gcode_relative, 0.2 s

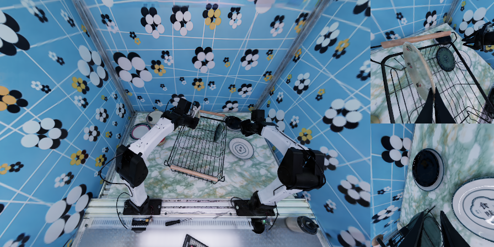R 452 -324 142, 60 4 -80, -74 -35 -57, 28. L 413 1 249, 44 -59 -68, -63 -74 23, 4. Camera -47 67 798, 64 1 -77, 1 -100 0

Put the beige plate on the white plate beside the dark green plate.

T1 G91 G1 X-7.1 Y15.3 Z17.8 A-4.3 B1.4 C1.4 S28.5
T2 G91 G1 X-0.8 Y19.5 Z20.3 A3.4 B-6.8 C-1.7 S0.0
